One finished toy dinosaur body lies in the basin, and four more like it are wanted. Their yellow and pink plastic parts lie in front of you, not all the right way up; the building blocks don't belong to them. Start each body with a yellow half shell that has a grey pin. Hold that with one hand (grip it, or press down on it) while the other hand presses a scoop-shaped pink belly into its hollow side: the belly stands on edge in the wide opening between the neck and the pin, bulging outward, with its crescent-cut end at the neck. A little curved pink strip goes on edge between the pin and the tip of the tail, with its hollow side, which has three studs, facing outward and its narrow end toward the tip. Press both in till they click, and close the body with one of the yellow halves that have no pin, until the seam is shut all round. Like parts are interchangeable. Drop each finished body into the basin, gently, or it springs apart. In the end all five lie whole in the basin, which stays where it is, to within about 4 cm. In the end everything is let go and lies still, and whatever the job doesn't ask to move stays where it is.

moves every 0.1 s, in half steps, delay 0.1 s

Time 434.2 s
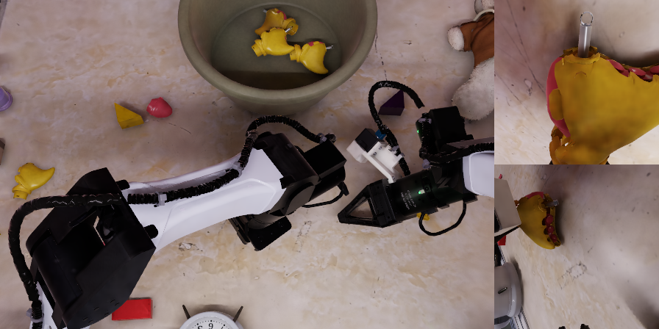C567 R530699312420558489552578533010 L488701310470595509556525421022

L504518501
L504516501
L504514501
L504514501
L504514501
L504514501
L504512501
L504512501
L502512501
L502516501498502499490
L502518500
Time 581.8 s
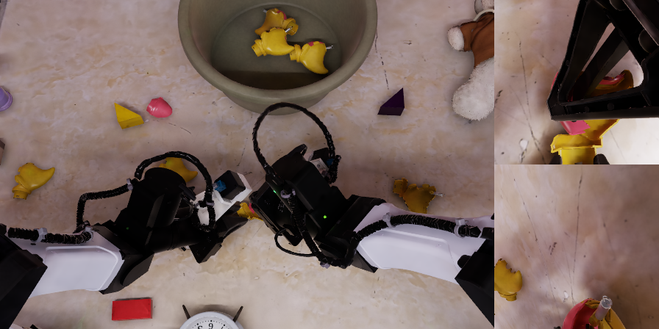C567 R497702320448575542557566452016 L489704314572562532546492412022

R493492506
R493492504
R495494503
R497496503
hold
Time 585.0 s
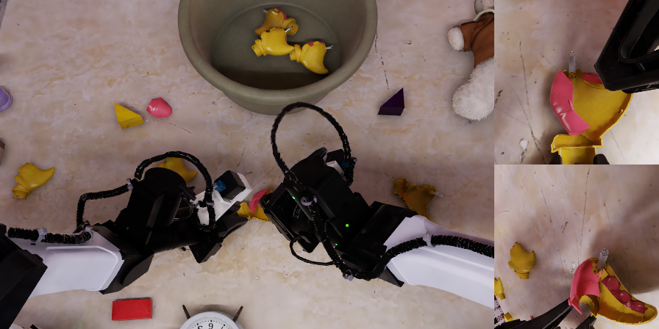C567 R501694316446573541557568454016 L489704314572562532546492412022

R576516425476460479500
R561502439483442480500
R540498455488426486500
R530490462492414492500
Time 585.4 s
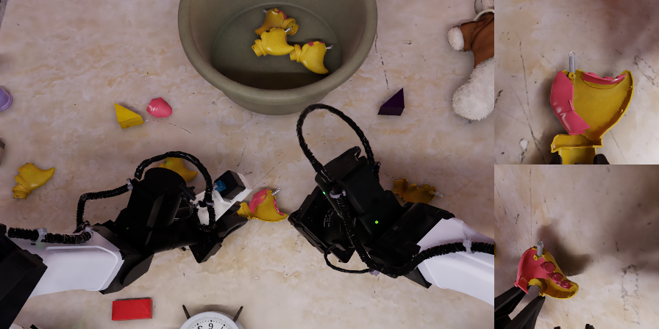C567 R513696309449582527569557456016 L489704314572562532546492412022

R520478472500408506500
R517478477504406516500
R518486481509408527500
R516486483512412538500
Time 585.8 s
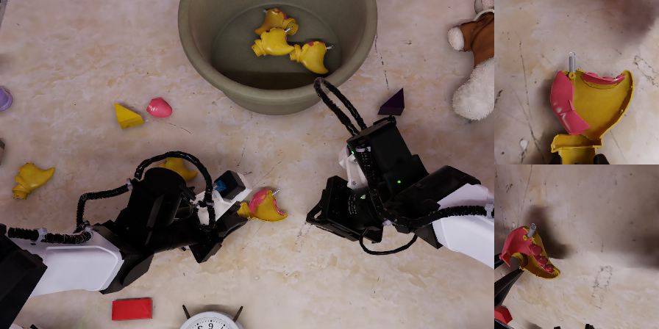C567 R519694309443582507580557483016 L489704314572562532546492412022

R514482490523420550500
R512478499532426560500
R521494503536440555500
R531512509539452548500
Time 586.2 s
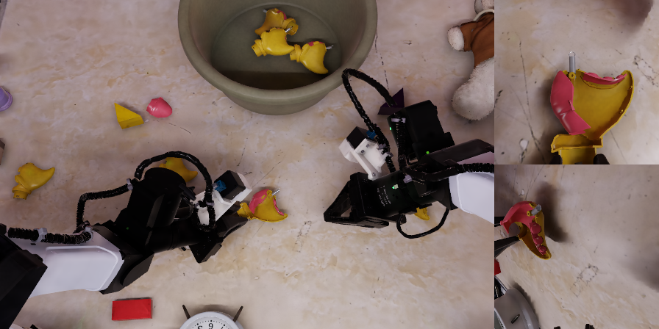C567 R526696311430571493570570512016 L489704314572562532546492412022

R521514501529466534500
R508512490517476525500
R492500484509482518500
R487496483502488516500
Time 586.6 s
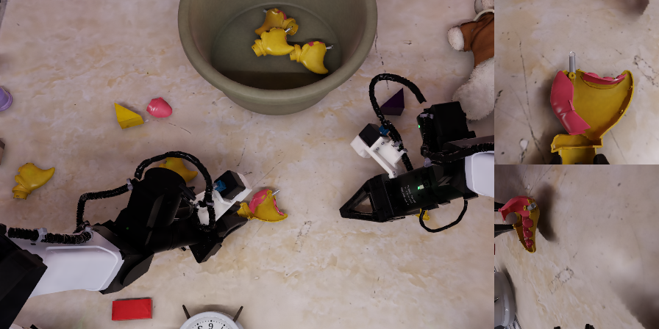C567 R531699314423564492559575531016 L489704314572562532546492412022

R488494484500492515500
R488494484497494513500
R488494486495494514500
R489492488495496512500
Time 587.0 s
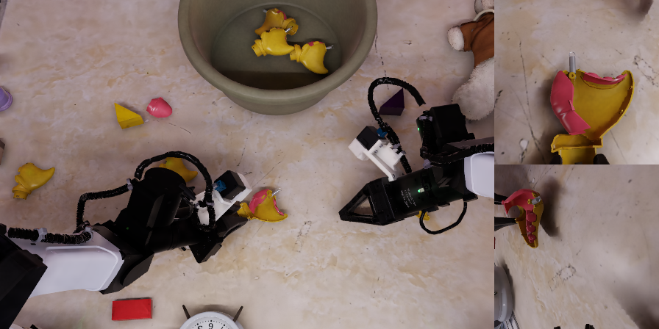C567 R531700313422562491556575534016 L489704314572562532546492412022

R491494490494496510500
R492492494496498507500
R497496495
R498496499
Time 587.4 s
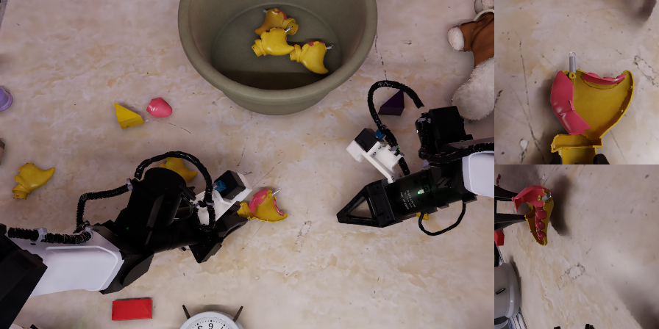C567 R530699312420559489552578534016 L489704314572562532546492412022

hold
hold
hold
hold
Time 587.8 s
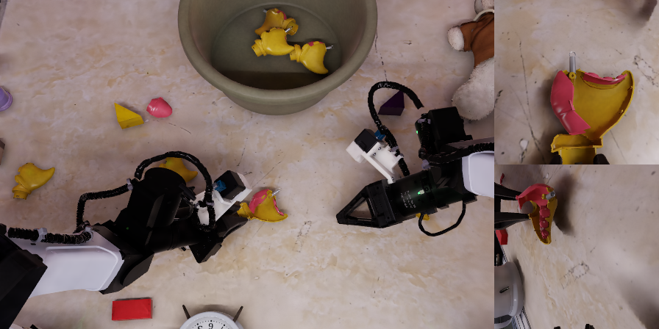C567 R529699311419558488552579533016 L489704314572562532546492412022

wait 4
L502496500505502511500
L504494499512504522500
L504492501517506533500
L502492501520506540500
L499494502523506542500
L494498501523504544500
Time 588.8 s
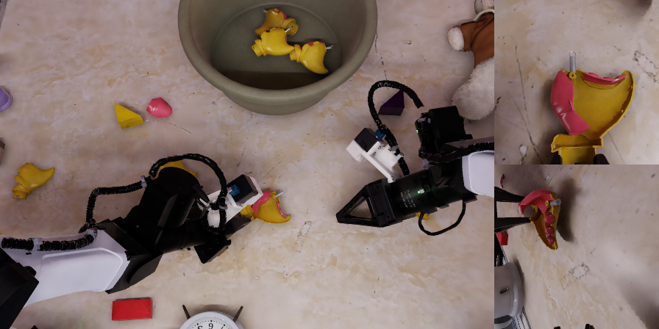C567 R529699312419558488552579533016 L490704314564569534544503410022

L490500502518502532500
L489498505512500522500
L489498505507500513500
L490498502505500511500
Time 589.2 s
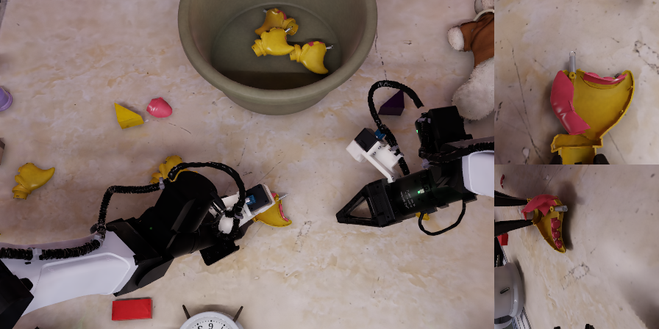C567 R529699312419558488552579533016 L491704313557573537540515409022

L490498502504498509500
L490498502502498510500
L492498502502498508500
L496498501
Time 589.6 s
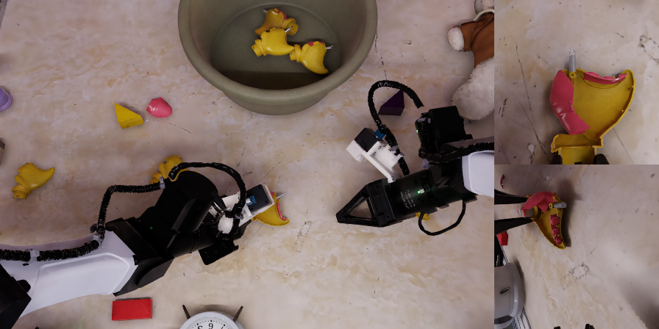C567 R529699312419558488552579533016 L490704314555574538540517410022

hold
hold
hold
hold
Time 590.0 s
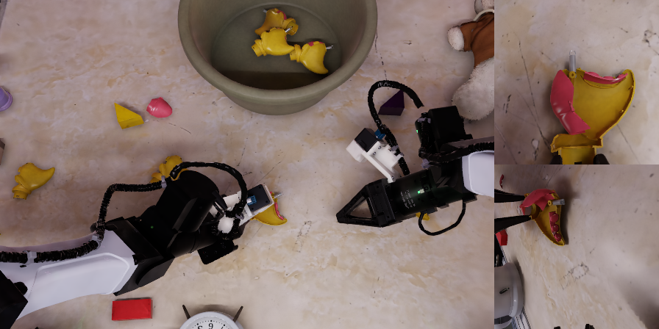C567 R529699312419558488552579533016 L489704314553575539540519410022

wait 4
L502498500500500498514
L502498500500500498514
L502498500501500498509
L504496501
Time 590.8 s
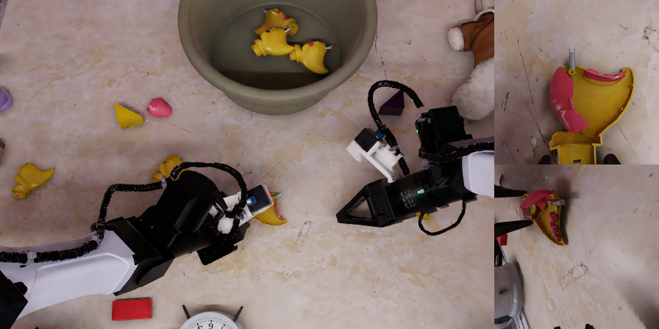C567 R530699312419558488552579533016 L489704314552576539540518410034

L504496501
L503496503
L475500482492498508500
L446504458482498519500
L436498458477494524500
L435500465474490527500
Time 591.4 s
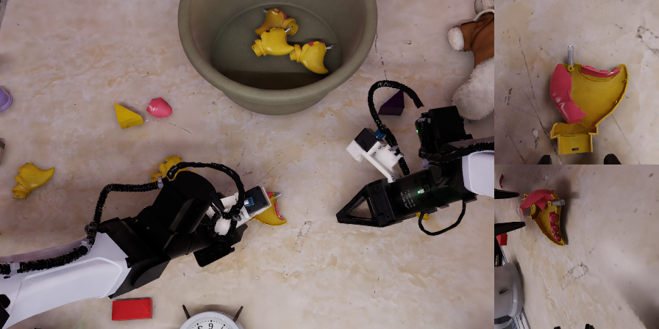C567 R530699312419558488552579533016 L487701312552577538539518410035

L434506477470486530500
L436498491472482528500
L432492499472478528500
L429492497470478528500
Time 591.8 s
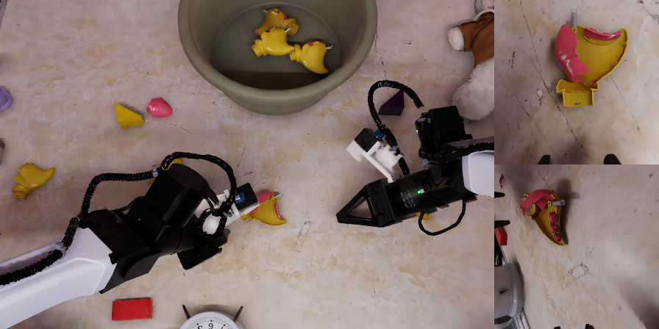C567 R530699312419558488552579533016 L480699310541585532542513410035

L424494501469476531500
L419494500467476531500
L416498501461474533500
L411504500457474534500
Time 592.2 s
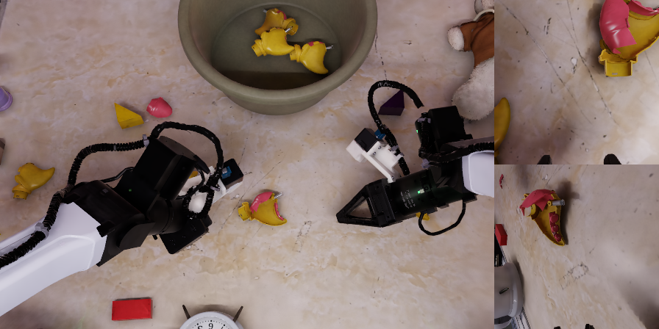C567 R530699312419558488552579533016 L472694313529592527551509414035

L407510501453472535500
L405508499451472535500
L414510518454472532500
L422508534459472527500
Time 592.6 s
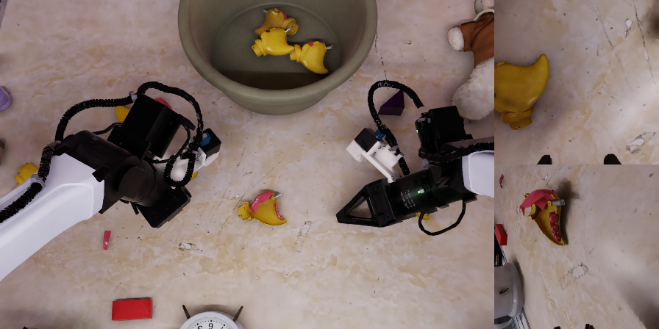C567 R530699312419558488552579533016 L461692319514598514562502422035

L432528548466474521500
L439546554471476518500
L456552521475484515500
L471546491476492512500
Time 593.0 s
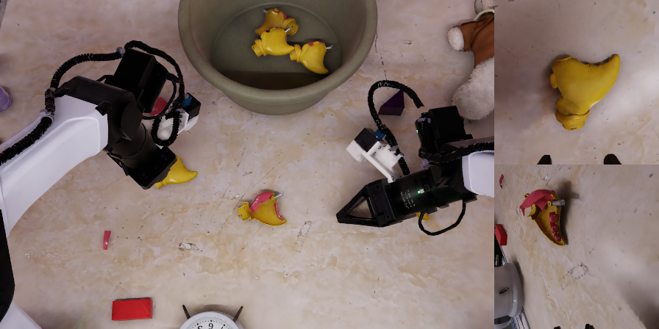C567 R530699312419558489552579533016 L453695331505600505573499431035

L482526476481496507500
L486518477485498506500
L486516477485498506500
L486516477485498506500
L486516477485498506500
L486516477485498506500
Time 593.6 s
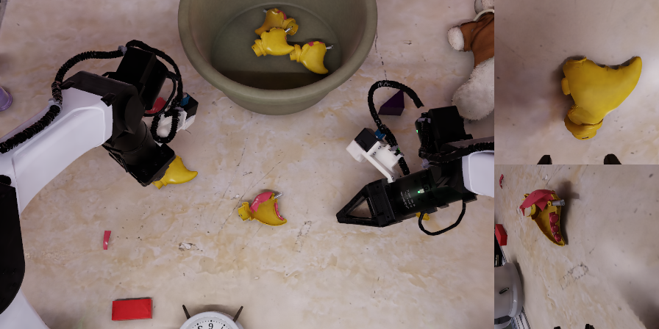C567 R530699312419558489552579533016 L452698332503600502574499432035

L487514481487498505500
L489508488493498504500
L492502494
hold
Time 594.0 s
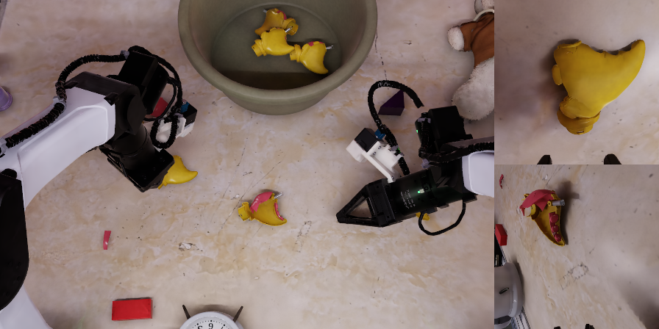C567 R530699312419558489552579533016 L451700329501600496574496433035

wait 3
L500512500500498500500
L502524500
L502532500
L502536501
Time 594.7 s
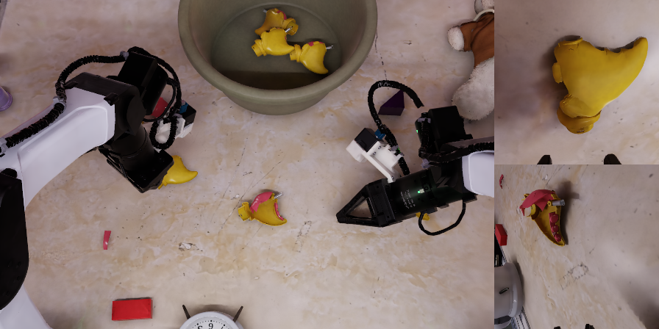C567 R530699312419558489552579533016 L450701329501600496575496434035

L503530503
L503524505
L503522505
L503522505
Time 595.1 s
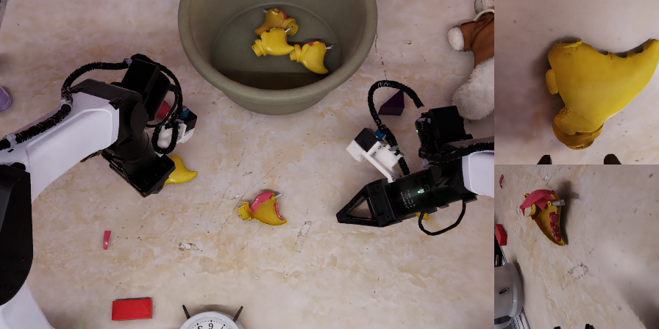C567 R530699312419558489552579533016 L450704328501600495575496434035

L503524503
L501522504
L500520502
L501518504
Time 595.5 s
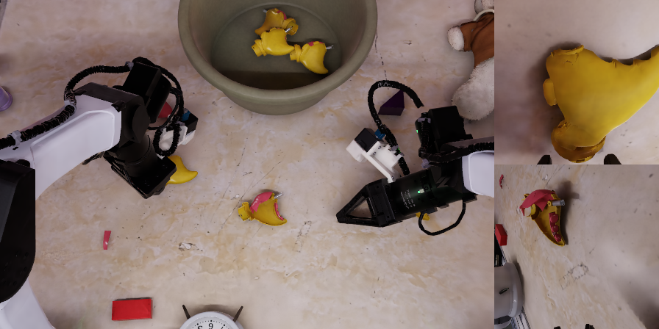C567 R530699312419558489552579533016 L450706329501600495575496434035

L500514502
L500512502
L500510502
L500510502
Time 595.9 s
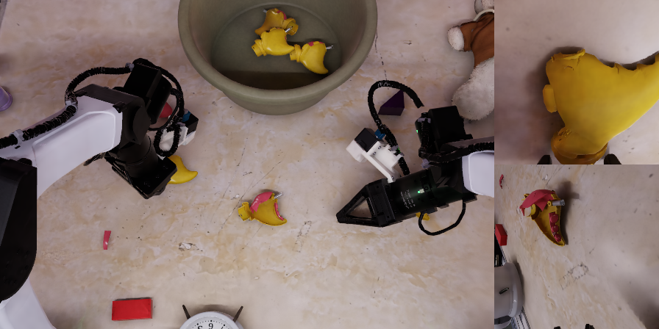C567 R530699312419558489552579533016 L451707329501600496575496434035

L500510500
L500508500
L500504500
hold
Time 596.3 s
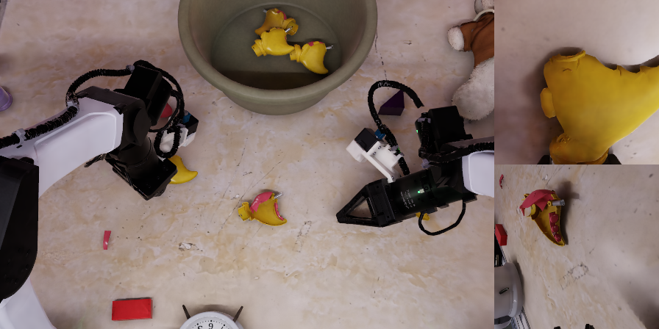C567 R530699312419558489552579533016 L451708329501600496575496434035

hold
hold
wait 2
L500500498500498500495
L500500500500498500495
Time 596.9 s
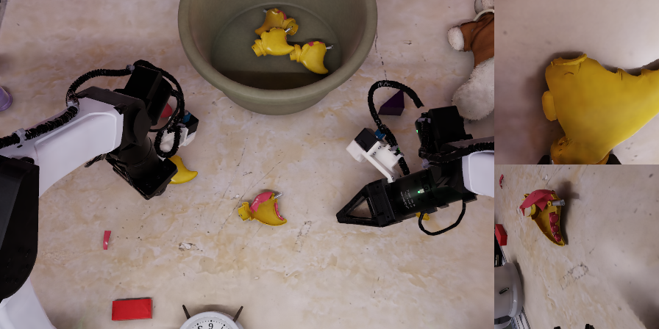C567 R530699312419558489552579533016 L451708329501600496575496434034

L500500500500498500490
L502500500500500500490
L502500500500498498490
L502500500500500498490
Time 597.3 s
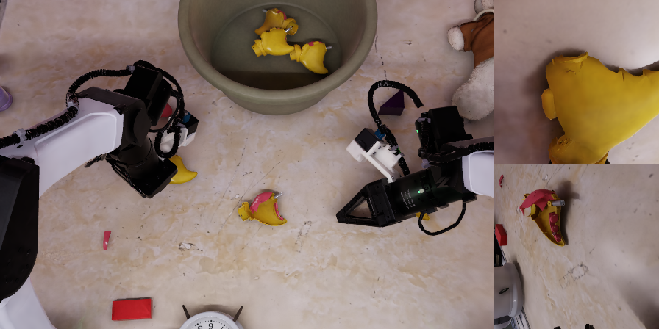C567 R530699312419558489552579533016 L450708329501600496575497434022

L502500500500500500490
L500500500500500500495
L500500500500500500495
L500500500500500500495
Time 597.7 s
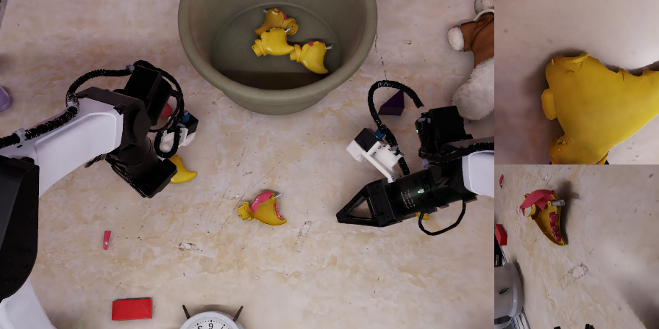C567 R530699312419558489552579533016 L450708329501600496575497434021

L500500500500500500505
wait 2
L483476475495500505490
L465454449490500511490
L458430407492506517490
L459410378495512522490
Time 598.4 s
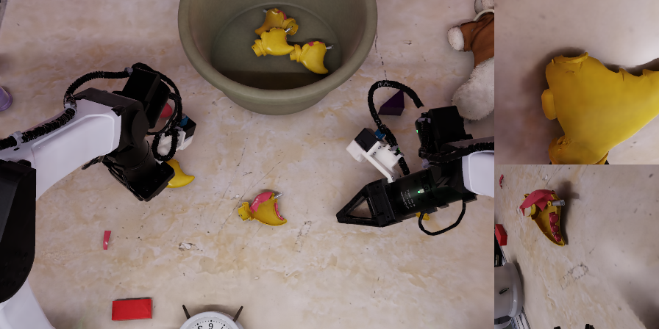C567 R530699312419558489552579533016 L448707325499600494575497434021

L493406376503520522490
L525412386506526523490
L551428409508528523490
L557440424508524523490
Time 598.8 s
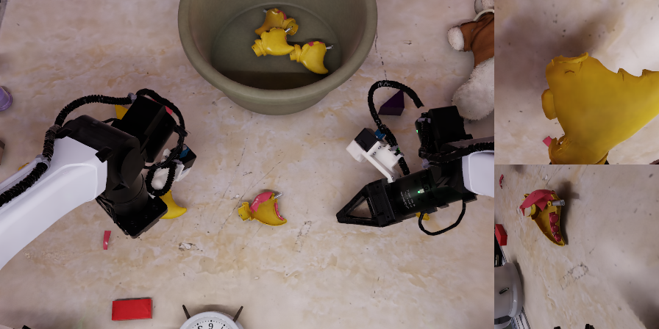C567 R530699312419558489552579533016 L450693308490599498567505426021

L576448450510522522490
L599444475515524517490
L629460511517522510490
L640482533516518506490
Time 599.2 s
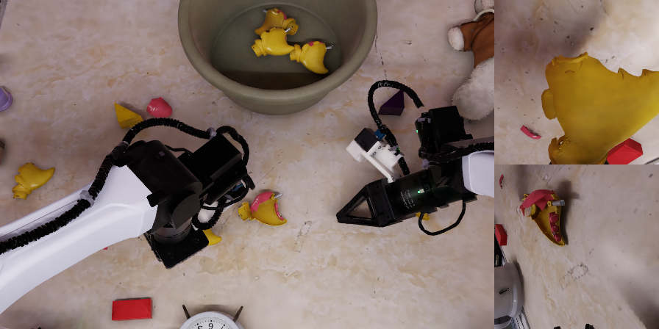C567 R530699312419558489552579533016 L466686300482598505551514415021

L615506554510508506490
L588520564507502504490
L543516547505498503490
L518510529503498503490
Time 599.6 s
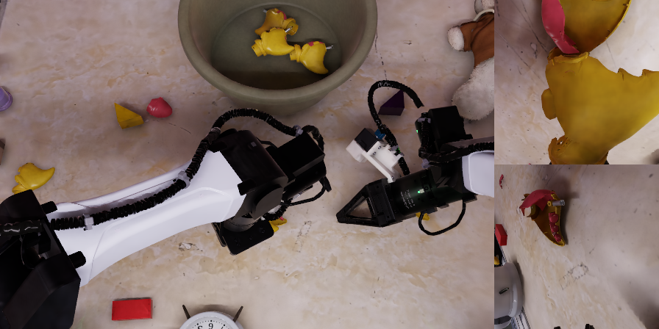C567 R530699312419558489552579533016 L485690307480597509545518413021

L503496514
L505490511
L505488511
L504488509
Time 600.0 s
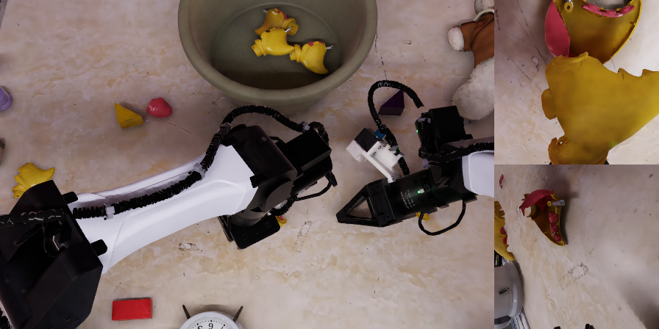C567 R530699312419558489552579533016 L486691308479597508546518413021

L502488510
L500490506
L497494503
L496498501
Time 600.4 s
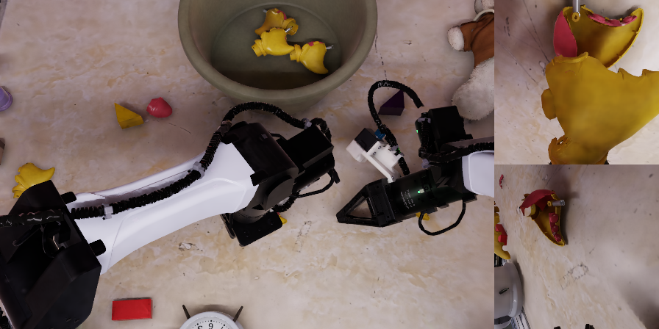C567 R530699312419558489552579533016 L487690310479597510546519413021

hold
hold
hold
hold
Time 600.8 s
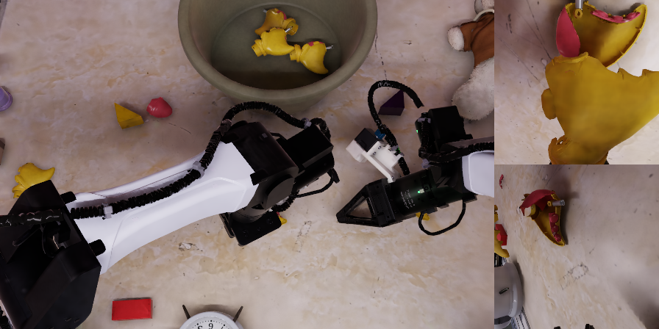C567 R530699312419558489552579533016 L487690310478597510546519413021

hold
L509502504491500506490
L517506508483498513490
L519516512484498512490
L512526505485500508490
L500524494489500505490
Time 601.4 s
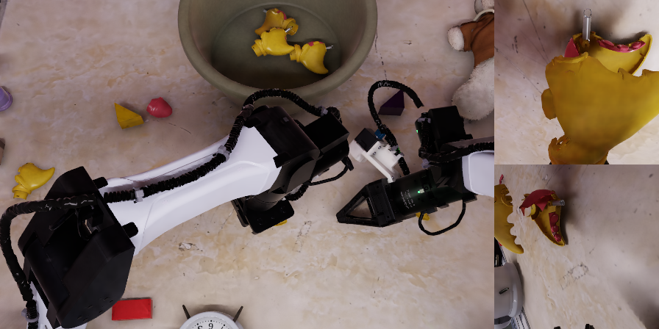C567 R530699312419558489552579533016 L490692313474596507546518413021

L502520493492502502490
L505514495494502500490
L507512494495502497490
L507508496
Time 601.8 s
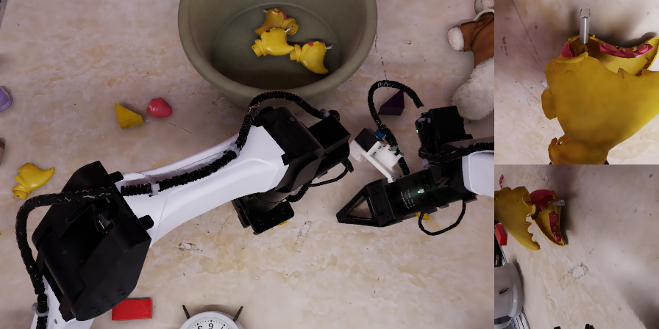C567 R530699312419558489552579533016 L490694313471596504546518413021

L507506496
L507506496
L507506496495502497490
L507506496495502497490
L507506496
L505502497
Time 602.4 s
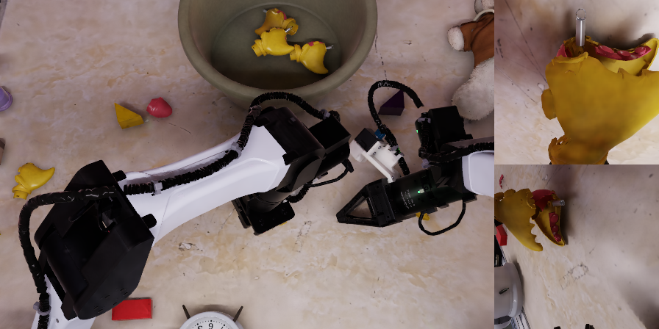C567 R530699312419558489552579533016 L490695313471596503545517412021

hold
hold
hold
hold
